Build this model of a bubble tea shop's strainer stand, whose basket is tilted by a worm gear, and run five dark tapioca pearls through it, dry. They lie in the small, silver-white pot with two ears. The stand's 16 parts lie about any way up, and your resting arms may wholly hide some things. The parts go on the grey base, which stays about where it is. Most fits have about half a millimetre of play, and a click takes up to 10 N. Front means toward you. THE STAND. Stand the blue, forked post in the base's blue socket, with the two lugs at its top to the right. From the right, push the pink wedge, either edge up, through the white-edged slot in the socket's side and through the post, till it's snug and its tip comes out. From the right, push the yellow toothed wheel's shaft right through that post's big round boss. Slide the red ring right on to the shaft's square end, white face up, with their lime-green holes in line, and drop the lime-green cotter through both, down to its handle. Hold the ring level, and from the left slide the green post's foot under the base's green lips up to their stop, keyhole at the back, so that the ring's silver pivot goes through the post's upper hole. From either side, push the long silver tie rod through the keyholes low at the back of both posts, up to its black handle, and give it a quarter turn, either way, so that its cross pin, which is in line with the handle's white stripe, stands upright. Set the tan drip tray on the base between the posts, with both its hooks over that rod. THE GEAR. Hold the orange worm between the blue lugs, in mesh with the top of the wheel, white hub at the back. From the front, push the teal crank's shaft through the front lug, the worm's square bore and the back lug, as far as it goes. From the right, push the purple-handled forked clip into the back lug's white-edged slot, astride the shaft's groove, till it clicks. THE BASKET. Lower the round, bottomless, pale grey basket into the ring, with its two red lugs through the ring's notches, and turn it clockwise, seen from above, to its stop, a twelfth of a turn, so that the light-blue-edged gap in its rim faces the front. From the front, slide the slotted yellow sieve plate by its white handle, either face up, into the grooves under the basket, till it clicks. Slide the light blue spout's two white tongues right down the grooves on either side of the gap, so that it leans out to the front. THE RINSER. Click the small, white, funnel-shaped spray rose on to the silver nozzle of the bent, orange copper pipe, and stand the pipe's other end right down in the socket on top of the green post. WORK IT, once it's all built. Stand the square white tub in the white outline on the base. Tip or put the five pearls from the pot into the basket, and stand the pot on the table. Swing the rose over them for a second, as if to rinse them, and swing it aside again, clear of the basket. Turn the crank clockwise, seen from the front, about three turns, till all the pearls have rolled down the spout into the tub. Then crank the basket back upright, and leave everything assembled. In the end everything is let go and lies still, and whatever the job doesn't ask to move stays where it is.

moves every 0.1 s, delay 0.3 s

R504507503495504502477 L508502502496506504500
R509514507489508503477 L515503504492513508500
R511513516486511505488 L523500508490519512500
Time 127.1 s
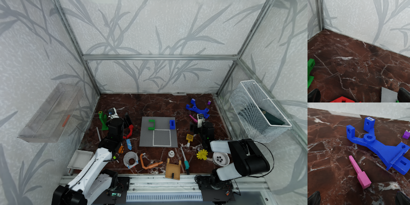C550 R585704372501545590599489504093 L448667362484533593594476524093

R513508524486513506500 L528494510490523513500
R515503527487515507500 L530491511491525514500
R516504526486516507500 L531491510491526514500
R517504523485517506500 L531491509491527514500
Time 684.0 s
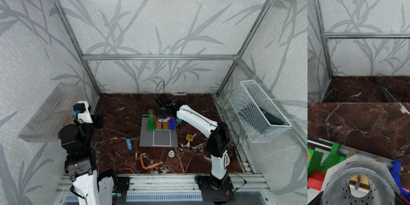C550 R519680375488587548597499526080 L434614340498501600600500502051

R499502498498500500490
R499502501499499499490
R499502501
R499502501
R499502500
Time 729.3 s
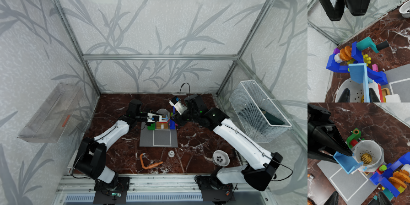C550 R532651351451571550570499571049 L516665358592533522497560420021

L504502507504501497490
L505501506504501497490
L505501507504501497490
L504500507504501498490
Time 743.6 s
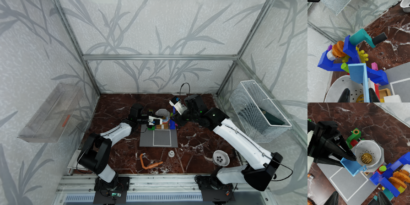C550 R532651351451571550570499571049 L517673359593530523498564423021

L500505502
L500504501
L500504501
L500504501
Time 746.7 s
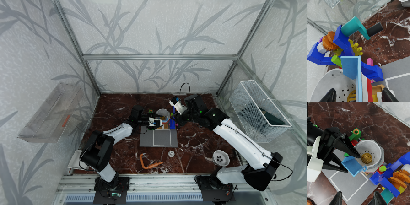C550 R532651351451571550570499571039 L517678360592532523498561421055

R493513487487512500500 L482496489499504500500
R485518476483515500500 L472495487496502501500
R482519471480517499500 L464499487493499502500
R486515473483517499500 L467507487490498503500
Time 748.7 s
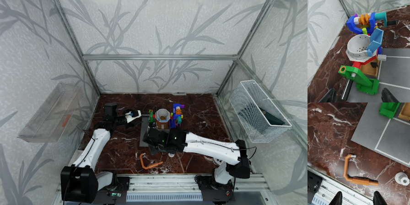C550 R503669314471590532590515540039 L483661355581539543529537412055

R480531491501507496500 L474503488484485500500
R482534492501506496500 L475504487484485500500
R482535492502506496500 L477504485484485499500
R488525496502505497500 L482506489486488500500
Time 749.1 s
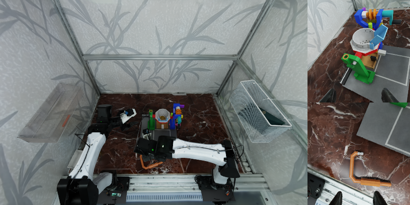C550 R495678309474591532592513537039 L476658352576543549541527413055

R490528495502505496500 L482505488487488500500
R491530494502504496500 L481504488487488500500
R491534493503504495500 L480503487488487499500
R494531494502503495500 L483503488489489500500
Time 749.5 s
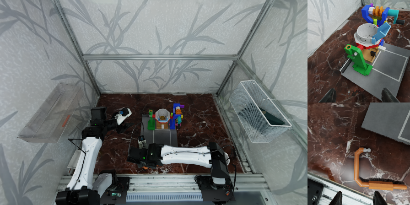C550 R489691304480593532594509534039 L470656348570547554553517417055

R497529498502502495500 L484505486488488499500
R499524503502502496500 L484506485487488499500
R501524504502501496500 L484506485487487499500
R503524504502501495500 L486506486488489499500
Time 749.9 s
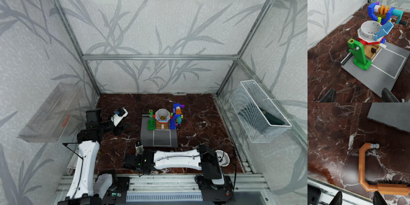C550 R485700301483593532594506533039 L465654344565549558561512422055

R506520503502501494500 L489507491490492500500
R509518504501501494500 L490508493492493500500
R511516505501501494500 L492506494493494500500
R512517505501501494500 L491505494494494500500
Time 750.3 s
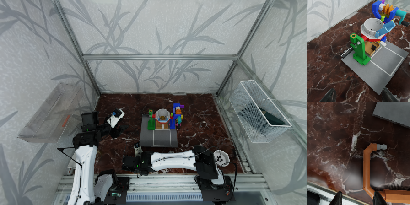C550 R483704301482593532594506533039 L462653341561551560568506427055

R512518506501501493500 L491504494495494500500
R512519506501501493500 L491503495495494500500
R512519506501501492500 L492502495495494500500
R513517506501501493500 L494504496495495500500
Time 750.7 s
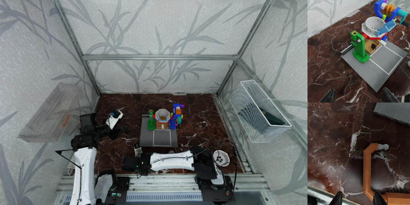C550 R483707301483593532594506533039 L460652338559552562571503430055

R512514506501501493500 L495505498495496501500
R512511505501501494500 L495507499495497501500
R511509505501501494500 L495507500495497501500
R511510505501501494500 L495507500495497501500
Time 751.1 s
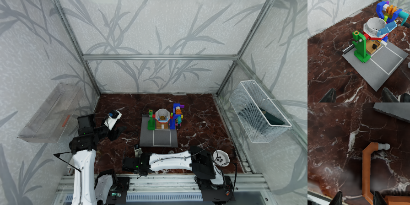C550 R483710301484593532594505533039 L460651337557552563573503432055

R511509505501501494500 L495507500496497501500
R511509504501501494500 L495506501496498501500
R510506503501500495500 L496505501497498501500
R507503502501500497500 L498503501
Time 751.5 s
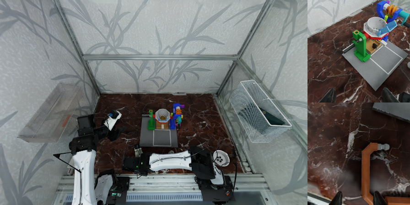C550 R483710301485593532594504532039 L459651337557552563574502432055

R504501501
hold
hold
hold
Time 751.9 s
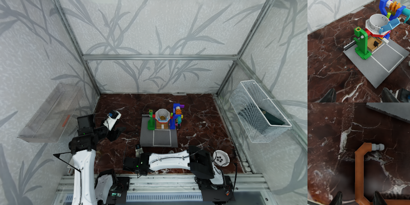C550 R485712302488594533595501532039 L458652336555554563575501434055

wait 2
R495501501
R490503503500499502500
R489507505
R489509505
R489507504500500503500
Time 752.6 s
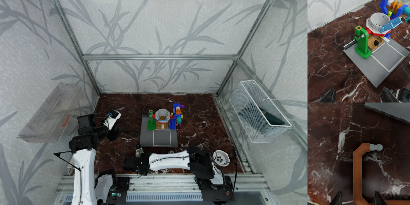C550 R486713302489594533595500532039 L458653337555555563575501434055

R489505503500500504500
R492505502500500503500
R494507502499500502500
R496509503499500500500
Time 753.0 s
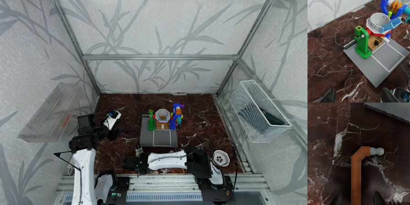C550 R485716304490594533595498532039 L458653337555555563575500434055

R498510502
R497508500
R496504499
R496502499
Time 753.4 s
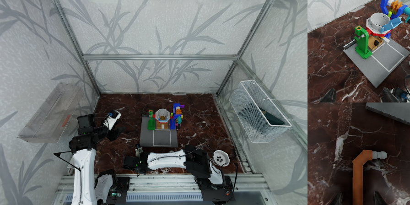C550 R485717305490594534595498532039 L458653337555555563575500434055

R496502498
R496502498
R496502498
R496502498
R497502498
R498501498
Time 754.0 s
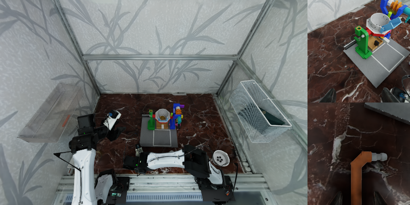C550 R485718305490594534595498532039 L458653337554555563575501434055

R498500498
hold
hold
hold
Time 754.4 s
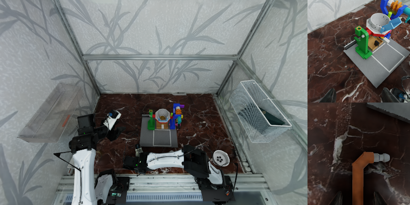C550 R484719305490594533595499532039 L458653337554555563575501434055

hold
R499499500500501500461
R499499501500501500461
R499499501500500500484
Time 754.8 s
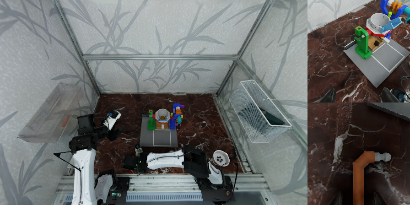C550 R484719305490594533595499532039 L458653337554555563575501434055

R499498501500500501489
R499498500500500501489
R499498500500500501489
hold
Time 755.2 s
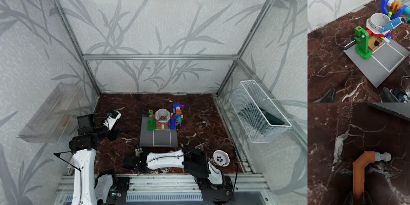C550 R484719305490594533595499532012 L458653337555555563575501434055

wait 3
R505488499499499498490 L503497499497501500500
R509477497498499495490 L506493498493501501500
R510463499497498496490 L512479502492505502500
R510452502497497498490 L516466506493507503500
R516448507497497500490 L514472508495506504500
R520443512497497502490 L512484506496504504500
R521444513498497503490 L508494502496502503500
R522447513498497504490 L508495505498502503500
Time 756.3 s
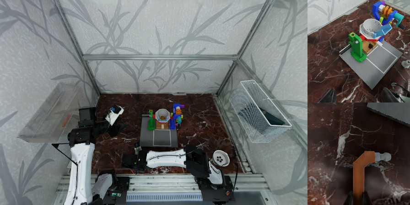C550 R484714304492595530594497533012 L462646338558557558571500429055

R524450511498496504490 L508496510500502503500
R525452511498496504490 L509498512501503504500
R528453511498496505490 L513501513501503504500
R531456509498496504490 L516503514502504504500
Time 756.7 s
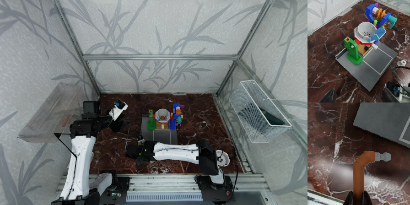C550 R490699309489596527594501534012 L467642341561560552565499424055

R533458508498496504490 L519507515502505504500
R535461506498496504490 L520512514501505505500
R537463504499495504490 L522518513500506505500
R536465503499495504490 L523523512500506505500
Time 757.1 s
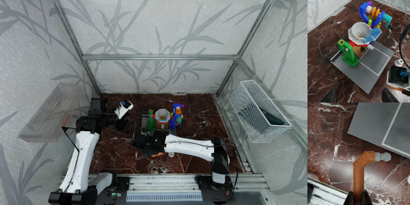C550 R497685314483595525593507536012 L473644343564562546559499420055

R537467503499495504490 L524527509500506505500
R538468503499494505490 L526529507500506505500
R536473502499494504490 L524526507500505505500
R536475502500493505490 L524527505501505505500
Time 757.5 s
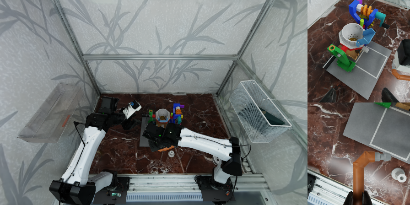C550 R506673317477594523592513537012 L482649344566564539551501414055

R534477502500492506490 L525528503501505505500
R532481502500492506490 L523527501501505504500
R531480504502490508490 L524528500501505504500
R530480505504489509490 L524529499501505504500
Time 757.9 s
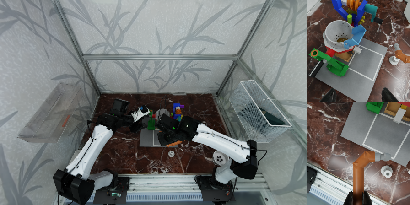C550 R515665320471593523590518539012 L490657344567567533543501410055

R527482506505489509490 L524528497501505505500
R526482507507488510490 L524529496501506505500
R526484507509487511490 L524529494502506505500
R524486507509487511490 L521528494502505504500
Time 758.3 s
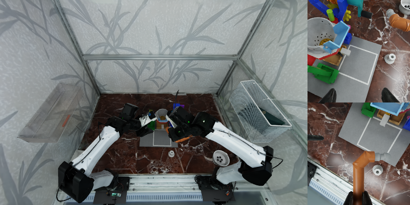C550 R527659324464590522587524543012 L500667340568570524533501406055

R525486509513486511490 L521529492502505504500
R525486511516485512490 L522529492502505504500
R523489511516485511490 L521528492502505504500
R524488511519486510490 L522529490502505504500
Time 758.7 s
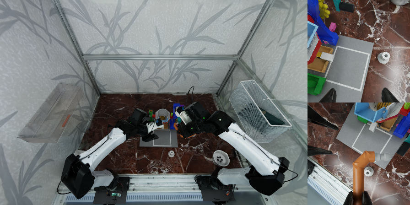C550 R539656328455586524582529549012 L508676335567572517524501403055

R524488512522486509490 L521530490503505504500
R522490510522487508490 L520528490503504503500
R523490509523489506490 L519530490502504504500
R522490507523490505490 L519531489502504504500
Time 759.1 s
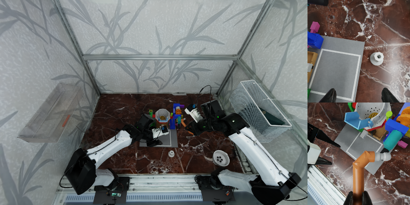C550 R549654333448580530577529557012 L514684330566574512516501401055

R521492506521492504490 L518531489502504504500
R521491504522493503490 L516529493501502503500
R517490503523492502490 L514523499
R515490502522492501490 L513518503
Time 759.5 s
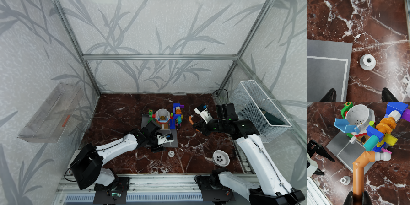C550 R561655337443571542574522564012 L521695323564577505506501400055

R507490501518491501490 L509513504502498501500
R503492500515493500490 L507511504
R502494499512495500490 L504511504501499502500
R504496498510497500490 L503512502
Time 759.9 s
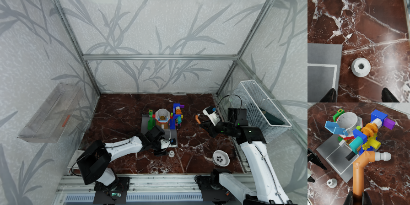C550 R570655338443563553574511566012 L525702320563578503503501400055

R505495499509498501490 L502513501500500503500
R504496499508498501490 L502512500500500503500
R503497499507498501490 L502512500500500503500
R503497498507498501490 L502512500
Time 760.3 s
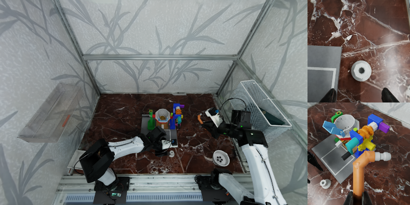C550 R573654339443560557573505568012 L527703320563578503503501400055

R502496498507498501490 L502510501
R499495499506497501490 L501509502
R496495499506497501490 L500508502500499503500
R495495499505496501490 L499507502500499503500
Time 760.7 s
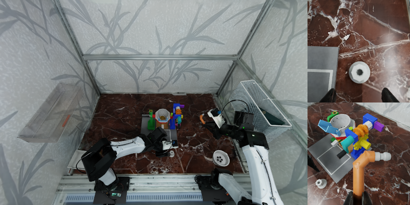C550 R576655339445559559575503566012 L528705319563578502502501400055

R495495499505497502490 L499507502500499503500
R495495499504497502490 L499506502
R496496499504497502490 L499505502
R497497500503498501490 L500502502
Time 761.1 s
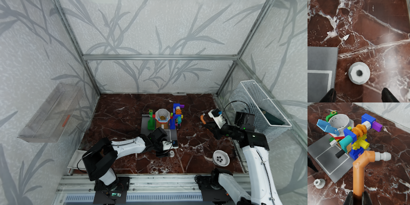C550 R576655339445558560575502566012 L528706319562578502502500400055

R499498500
hold
hold
L501498501
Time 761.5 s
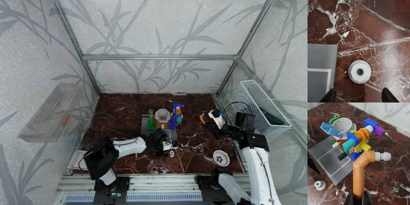C550 R575654338443555561573500568012 L528708319561579502503501400055

hold
hold
hold
hold
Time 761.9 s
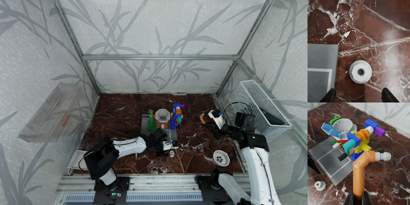C550 R575654338442555561573500569012 L528707320561580502503501400055

L506503501501499499500
L512505502502498498500
L515508502502498497500
L516509503502499497500
L515508505502499497500
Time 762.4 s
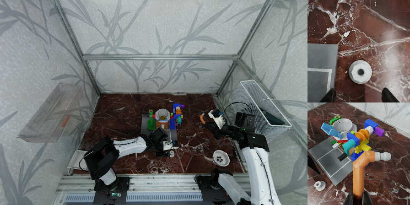C550 R575654338442555561573500569012 L528708319560580502503500400055

L514507505502499497500
L513503505502499496500
L511501504502500497500
L509502503502500497500
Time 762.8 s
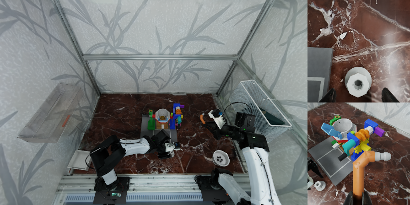C550 R575654338442555561573500569012 L531713319559580502504500400055

L508504502501500498500
L507505500501501499500
L505504500
L505500501
